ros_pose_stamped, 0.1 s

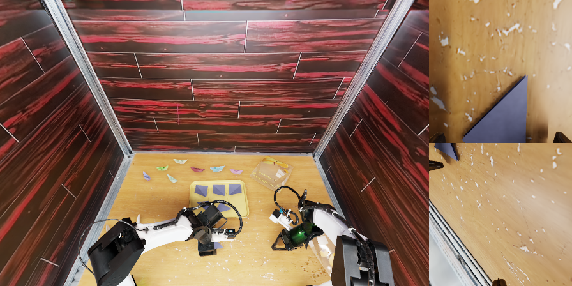R 180 -216 82, -20 69 -70, 27 -65 -71, 0. L 205 27 23, 5 -29 -96, -100 -8 -3, 74. Camera -57 -1 888, 70 4 -71, 4 -100 -1
right_pose: {position: {x: 0.1796, y: -0.2160, z: 0.0820}, orientation: {x: -0.906, y: -0.166, z: 0.041, w: 0.387}}
right_gripper: {position: 0.0000}
left_pose: {position: {x: 0.2049, y: 0.0269, z: 0.0234}, orientation: {x: 0.725, y: -0.673, z: 0.118, w: 0.092}}
left_gripper: {position: 0.0738}

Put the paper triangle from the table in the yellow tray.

right_pose: {position: {x: 0.1793, y: -0.2159, z: 0.0821}, orientation: {x: -0.906, y: -0.166, z: 0.042, w: 0.387}}
left_pose: {position: {x: 0.2085, y: 0.0241, z: 0.0194}, orientation: {x: 0.723, y: -0.674, z: 0.123, w: 0.092}}
left_gripper: {position: 0.0742}
